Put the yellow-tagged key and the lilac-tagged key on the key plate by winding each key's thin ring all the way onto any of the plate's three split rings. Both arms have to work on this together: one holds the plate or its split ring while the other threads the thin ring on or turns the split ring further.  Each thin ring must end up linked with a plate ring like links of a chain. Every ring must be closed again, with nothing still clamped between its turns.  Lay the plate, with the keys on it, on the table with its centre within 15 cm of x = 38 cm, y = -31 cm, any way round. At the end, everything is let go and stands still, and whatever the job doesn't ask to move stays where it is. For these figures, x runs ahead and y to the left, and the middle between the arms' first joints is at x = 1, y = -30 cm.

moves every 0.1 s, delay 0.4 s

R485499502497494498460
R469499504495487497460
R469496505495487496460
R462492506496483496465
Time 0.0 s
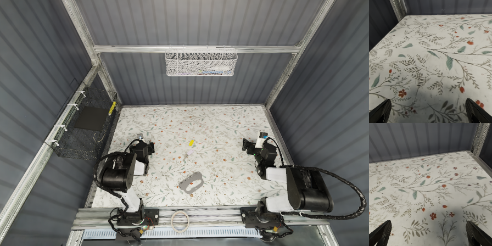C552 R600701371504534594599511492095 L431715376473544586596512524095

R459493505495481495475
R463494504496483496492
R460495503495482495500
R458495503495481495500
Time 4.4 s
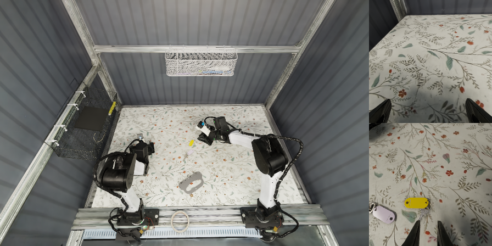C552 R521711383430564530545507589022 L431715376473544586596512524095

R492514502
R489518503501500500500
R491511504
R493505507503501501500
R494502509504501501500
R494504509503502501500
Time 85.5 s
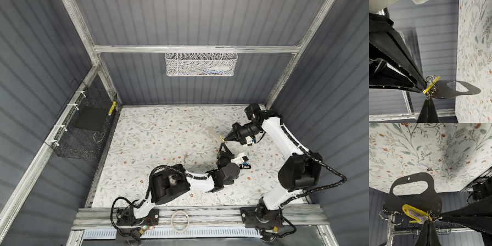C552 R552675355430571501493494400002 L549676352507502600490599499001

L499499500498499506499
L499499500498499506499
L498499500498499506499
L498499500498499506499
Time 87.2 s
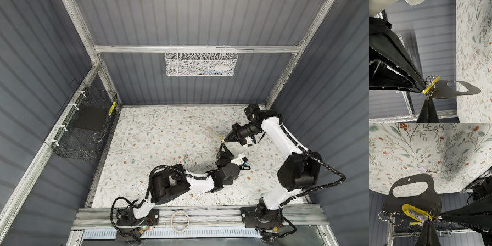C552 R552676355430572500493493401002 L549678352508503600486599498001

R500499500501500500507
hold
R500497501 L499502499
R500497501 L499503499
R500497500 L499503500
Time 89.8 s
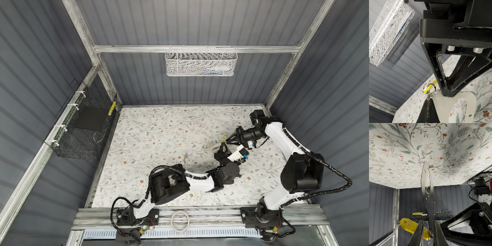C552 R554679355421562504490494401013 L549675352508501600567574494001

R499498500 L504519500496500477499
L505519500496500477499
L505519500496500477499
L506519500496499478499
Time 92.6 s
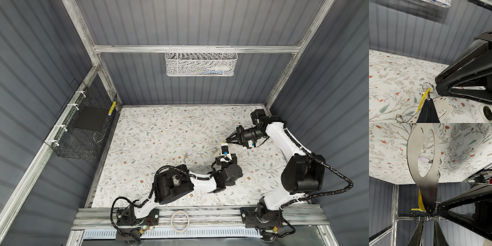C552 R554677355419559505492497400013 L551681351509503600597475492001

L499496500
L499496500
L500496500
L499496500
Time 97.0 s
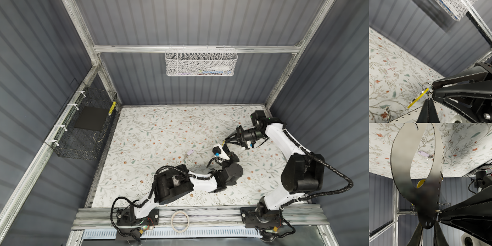C552 R553677355415553505492496400013 L552679351508502600577437495001

hold
R499499500
R497498500
R498498501
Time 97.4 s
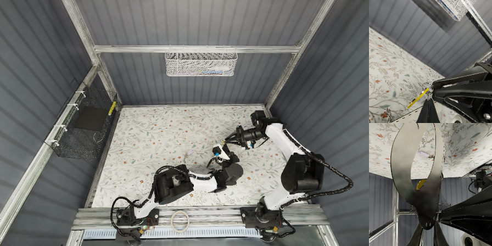C552 R553677355415553505492496400013 L552679351508502600577437495001

R498499500
R498498500
R498498500
R498498500
R498499500
hold
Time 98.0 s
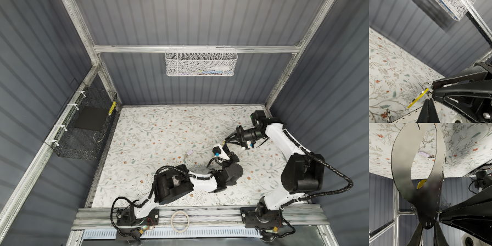C552 R553677355415553506491496400013 L552679351508502600578437495001

hold
hold
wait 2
R499499498500500500496
R499499497
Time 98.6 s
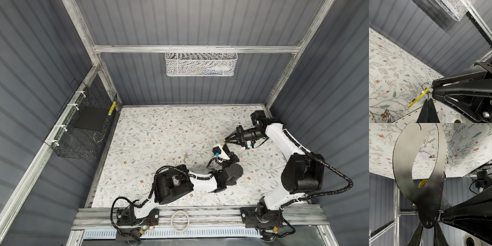C552 R553677356415553506491496401014 L552679351508502600578437495001

R499499497
R499500498
R499502498
R499503498
R499503498
R499502499
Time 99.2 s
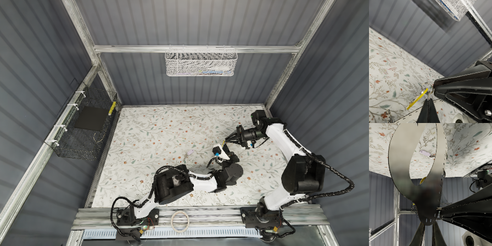C552 R553676356415553507490497401010 L552679351508502600578437495001

hold
hold
hold
R499502500
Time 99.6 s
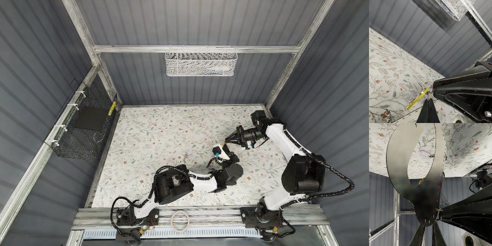C552 R553676355415553506490497401010 L552679351508502600578437495001

R498503500
R499502500
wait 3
R500500501501500500495
R500500501501500500495
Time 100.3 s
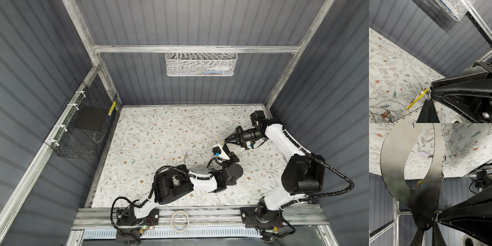C552 R552677355415553506491496401010 L552679351508502600578437495001

R500500500500500500495
hold
hold
hold
hold
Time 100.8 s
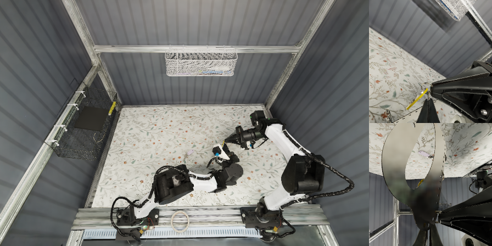C552 R552677355415553506491496400004 L552679351508502600578437495001

R500500500500500500507
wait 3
L499502500501501508499
L497503500501501516499
L496504501501501524499
L495505501501500529499
L494505501501500532499
R501499502 L494504501501500532499
R500499503 L495500501502500531499
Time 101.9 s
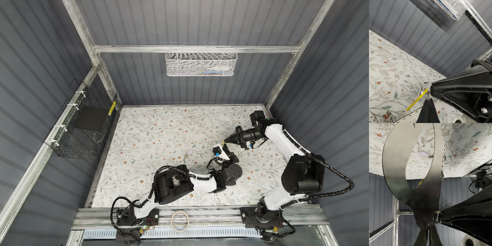C552 R552677355415553506491496400004 L552679351509502600581441494001

R500498503 L496498501502501531499
R500498503 L496497501502501531499
R500498503 L496496501501500530499
R499498502 L496495501501500530499
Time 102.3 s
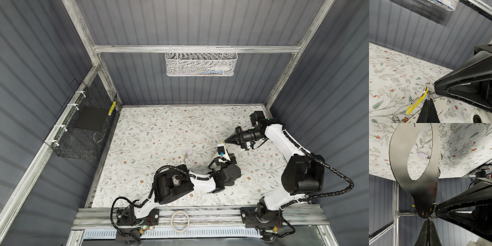C552 R552677354416554505491495401003 L550681351509502600594466493001

R499498502 L495494501501500530499
R499498502 L495494501501500531499
R500498502 L495493500501501531499
R499498501 L495493500502501531499
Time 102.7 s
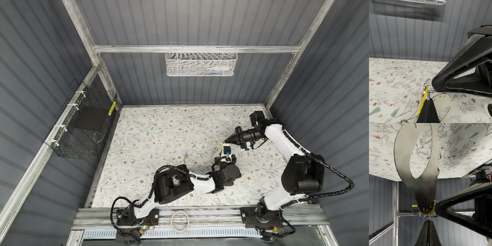C552 R552677354416554505491495401002 L550682352509502600600497491001

R499498501 L495492500502501531499
R499498501 L496492500501500523499
L496493500501500514499
L497493500500500508499
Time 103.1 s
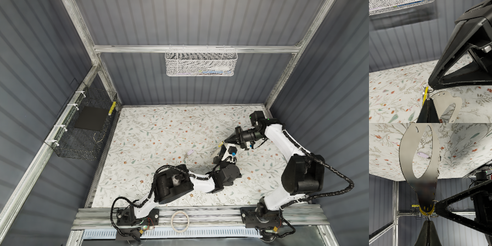C552 R552677355416554505491496400002 L549682352509503600597522491001

L497493500500500504499
L497493500
L497493500
L497493500
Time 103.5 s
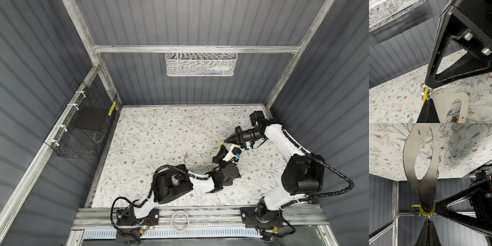C552 R552677355416554505491496400002 L549681352508503600591541491002

L498495500
L499496500
R501502501 L500497500
R501502500 L500497500
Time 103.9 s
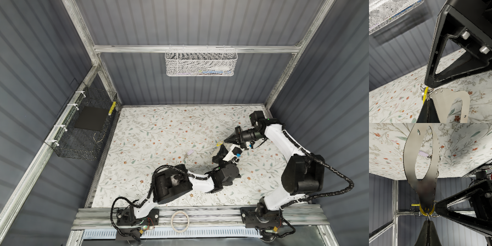C552 R551677355415553505491496400002 L548681352508503600589545491002

R501502500 L500498500
R501502500 L500498500
R501502500 L500498500
R501502500 L500498500
R501502500 L500498500
R501502500 L500498500
R501502500 L500498500
R501502500 L500498500
R501502500 L500498500
L500498500
L500498500
L500498500
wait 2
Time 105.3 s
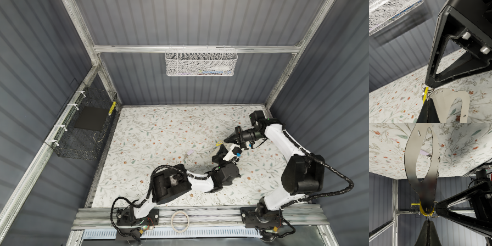C552 R551676355415553505492496400002 L548680352508503600589545491002

hold
hold
hold
hold
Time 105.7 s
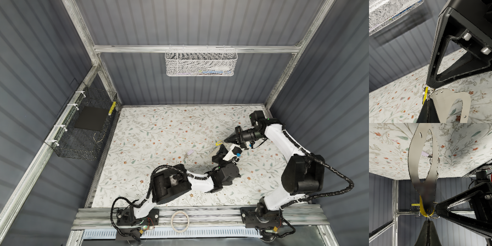C552 R551677355416553505491497400002 L548680352508503600589545491002

hold
R500500499499500492506
R499500499499500483500
R500499499499500476500
R501500499498501472500
R504502498496502471500 L501502500
R505505498495502470500 L502504499
R506508499494503469500 L502506499499501503499
R506509498494503469500 L502506499499501503499
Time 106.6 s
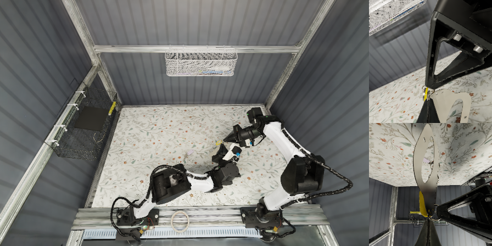C552 R550675355426567505493500400002 L548679352508502600590543492002

R508509498495503477500 L502506500499501503499
R509509498496503485500 L502505500
R509508497496503491500 L502505500
R507507497496502494500 L502503500
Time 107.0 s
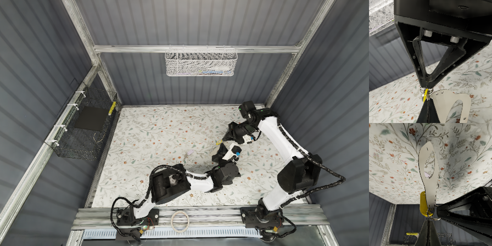C552 R549674355445583504494500400002 L548678352508502600590542492002

R505506497496502496500 L501502500
R504505497496501496500 L501502500
R503505497497501497500
R502504497497500498500
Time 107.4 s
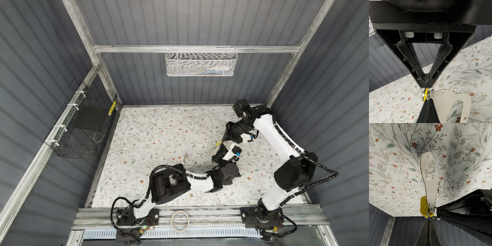C552 R549675355456590503493500400002 L548679352508503600589544491002

R502503498
R501503498
R501503498
R500502498
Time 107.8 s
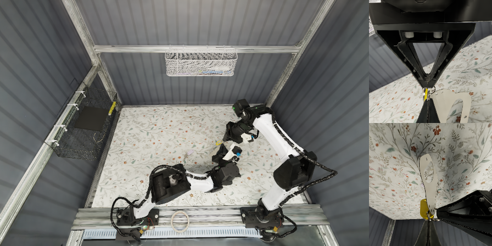C552 R550676355458591502491499400002 L548679352509503600589545491002

hold
hold
hold
hold
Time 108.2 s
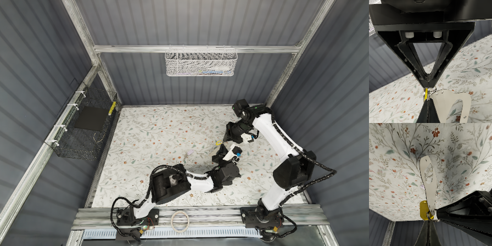C552 R550676355459591501491498400002 L548680352509504600589545491002

hold
L499498500501500507499
L498498500501500516499
L498497500502500523499
L497497500502500527499
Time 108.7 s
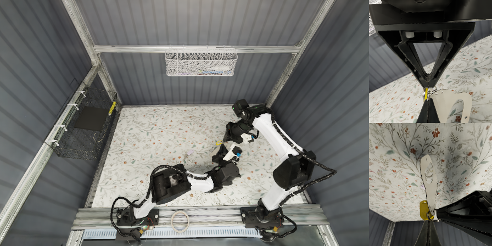C552 R550676355459591501491498400002 L548680352509503600589545491002

L497496501502500529499
L497496501502500529499
L497495501502500530499
L497494501502500530499
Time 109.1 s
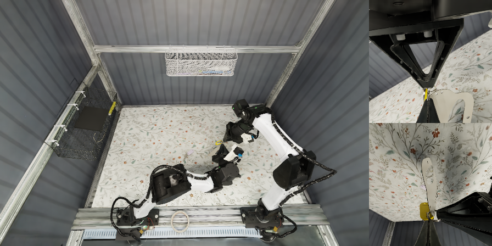C552 R551676355459591501491498400002 L548680352508503600583555491001

L497494501502500530499
L498493501502501530499
L498492501502501530499
L498491501502501530499
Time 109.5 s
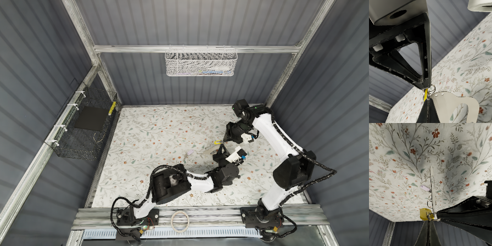C552 R551677355459591501491498400002 L548680352508503600562578493001

L498490501502501530499
L499490501502501530499
L499489501502501530499
L499488500502501530499
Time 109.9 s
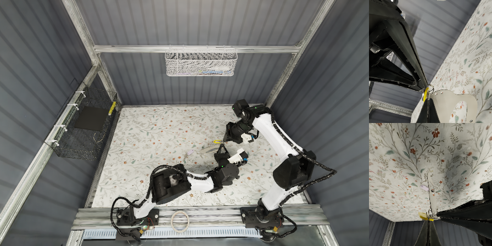C552 R550677355459591501491498400002 L548680352507503600541591494001

L499487501502501529499
L500486501502501529499
L500486501502501521499
L500486501501500513499
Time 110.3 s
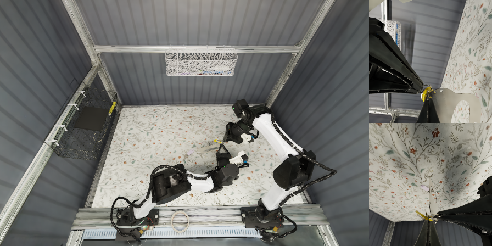C552 R550677355459591501491497400002 L548680352507503600514599496002

L499486501501500507499
L499487501501500503499
L500487501
L500487501
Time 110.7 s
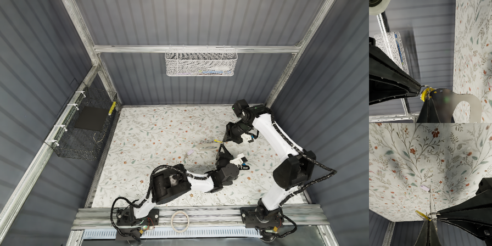C552 R550677355459591501491497400002 L548680352507503600488599498002

L500487500
L499488500
L499489500
L499491500
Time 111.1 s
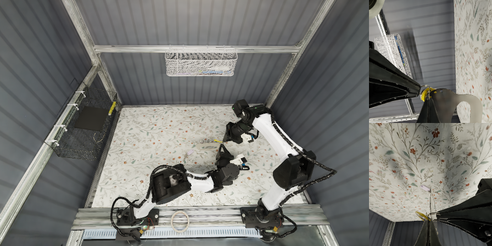C552 R550677355459591501491498400002 L548680352507503600484599498002

L500493500
L500495500
L500495500
L500495500
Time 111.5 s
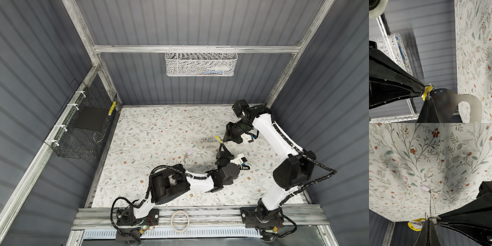C552 R550677355459591501491497400002 L548678352506503600483599498002

L500495500
L500495500
L500495500
L500495500
L500495500
R500499500500500500514 L500496500
R500500500500500500512 L500496500
R500500500500500500507 L501497500
L502501500
L502501500
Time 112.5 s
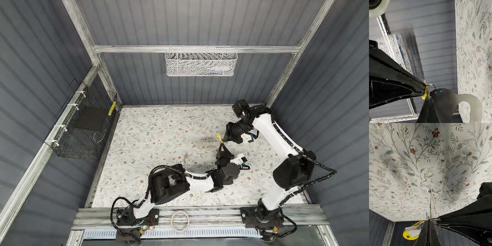C552 R550677355459591501491498400004 L548678352506503600483599498002

L502501500
R501500500 L501501500
R502498500 L501501500
R503495499 L501501500
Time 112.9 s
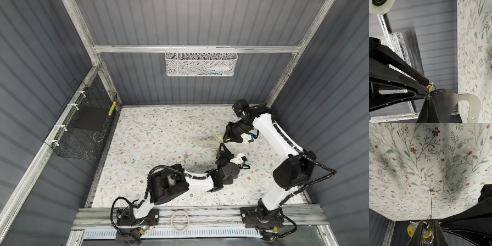C552 R550676355458591501491498400014 L547676352506503600485599498002

R504492499 L501501500
R505489499 L501502500
R506487499 L500504501
R504491499 L499507500499500503499
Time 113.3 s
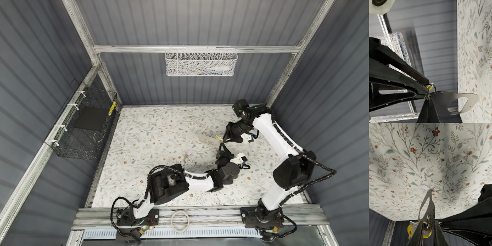C552 R550676355458591502491498400014 L547676352506502600485599498002

R503494499 L499510500498500505499
R502496500 L499512500498500506499
R501496501 L498511500498500506499
R501496502 L499510500499500505499
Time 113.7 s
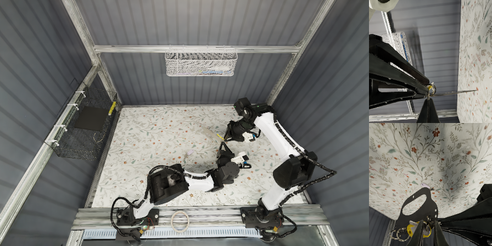C552 R551673355459591502492498400014 L548674352507501600490599500001

R500496504 L499509499499500504499
R500496504 L499508500499500504499
R500497503 L499508500499500504499
L499507500
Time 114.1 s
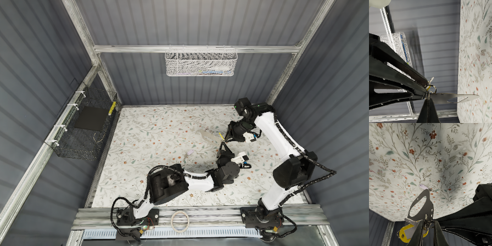C552 R552673354460591500492496400014 L548674352507502600489599499001

L499506499
L499504500
L500502500
hold
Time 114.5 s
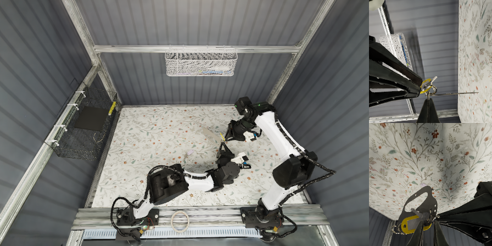C552 R552672355459591501492498400014 L548675352507502600486599499001

hold
R506498500499500506500 L499501491
R511496500497499511500 L499500483
R511497499497499512500 L498500482
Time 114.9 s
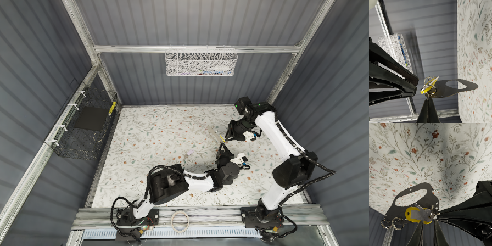C552 R552672355459591501492498400014 L548676352507503600485599498001

R509497495497497514500 L498496487500499482499
R505498493498496515500 L496492495499497468499
R504497492498496516500 L495490499498497459499
R502497493499497512500 L495490500499497467499
R500495493500497511500 L495490500499497468499
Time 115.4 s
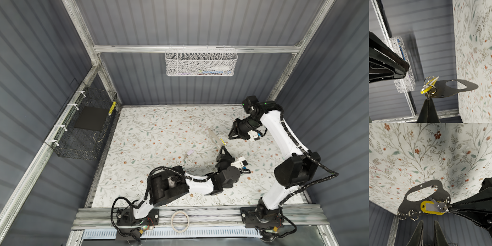C552 R557671357452588502490497401014 L549678347510504599483599498001

R499495493500498511500 L495490500499497468499
R502494493500499512500 L496490500499497466499
R504494494500500512500 L496490500499497465499
R502493493500499512500 L496490500499498467499
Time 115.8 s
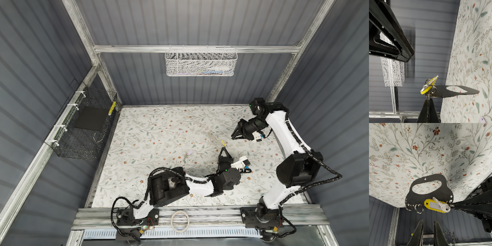C552 R560671356442581500492494400014 L549679346510504599512599495001

R499493493500499509500 L496490500498497455499
R496494492500498506500 L496490500497497443499
R495495492500498504500 L497490500497497433499
R495496493499499503500 L496490500497497428499
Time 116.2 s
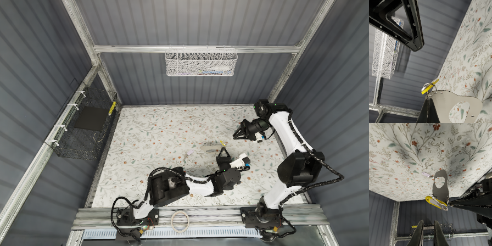C552 R563671357435576501492494401014 L549679346510504599536593493001

R495497493499499503500 L497490500498497446499
R496497493499500503500 L497490500499498464499
R496497494 L497491500500498480499
R497496495 L497492500500498488499
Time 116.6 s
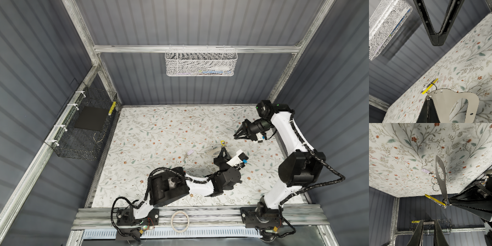C552 R563670356432574501493494400014 L549679346510504599580559490001

R498495497 L497492500500498492499
R499497498 L496492501500498494499
L497492500500499496499
L498493500
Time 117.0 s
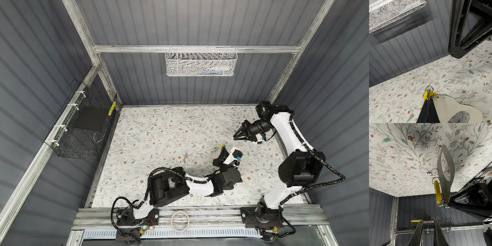C552 R562671355431572499493492401014 L549678346510503599592538490001

L499496500
hold
hold
hold
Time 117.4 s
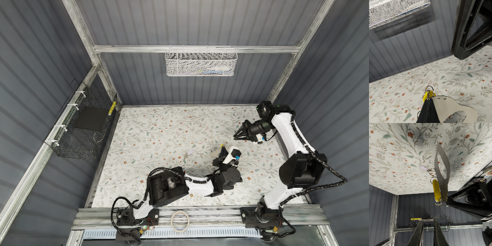C552 R562669355430572500493494400014 L548676346509503600595531491001

hold
hold
hold
hold
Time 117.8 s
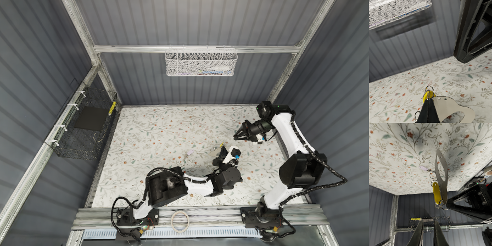C552 R562669355430572500493494400014 L548676346509503600595531491001

hold
hold
hold
hold
